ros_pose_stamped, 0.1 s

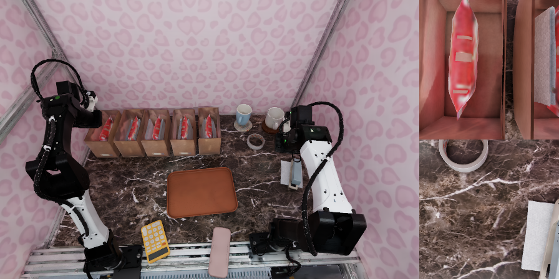R 294 -359 243, 48 -8 -88, -18 -98 0, 40. L 489 391 232, 47 -2 -88, -6 -100 -1, 20. Camera -137 -26 881, 61 -7 -79, -10 -100 1
right_pose: {position: {x: 0.2942, y: -0.3594, z: 0.2428}, orientation: {x: 0.965, y: -0.087, z: 0.248, w: 0.021}}
right_gripper: {position: 0.0400}
left_pose: {position: {x: 0.4892, y: 0.3908, z: 0.2318}, orientation: {x: 0.970, y: -0.032, z: 0.242, w: 0.001}}
left_gripper: {position: 0.0196}

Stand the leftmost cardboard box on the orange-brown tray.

right_pose: {position: {x: 0.2942, y: -0.3594, z: 0.2428}, orientation: {x: 0.964, y: -0.087, z: 0.249, w: 0.021}}
right_gripper: {position: 0.0396}
left_pose: {position: {x: 0.5471, y: 0.3776, z: 0.1933}, orientation: {x: 0.969, y: -0.034, z: 0.243, w: 0.007}}
left_gripper: {position: 0.0203}
